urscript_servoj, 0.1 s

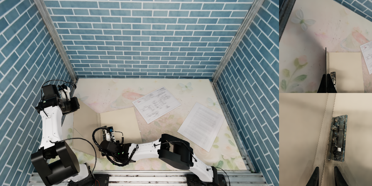R joints 77 132 87 3 25 51, 197 247 27, 56 56 -61, 39 -83 -40, 24. L joints 26 81 72 -49 24 0, 342 392 204, 61 -15 -78, 21 -92 34, 3. Camera -130 55 896, 63 -1 -78, 0 -100 1
servoj([1.3493, 2.3105, 1.5238, 0.0470, 0.4372, 0.8970]) # right
rq_move(189) # right
servoj([0.4542, 1.4067, 1.2490, -0.8628, 0.4170, -0.0053]) # left
rq_move(248) # left

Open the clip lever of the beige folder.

servoj([1.3367, 2.3331, 1.5350, 0.0788, 0.4542, 0.8669]) # right
rq_move(190) # right
servoj([0.4511, 1.4018, 1.2490, -0.8550, 0.4077, -0.0153]) # left
rq_move(255) # left
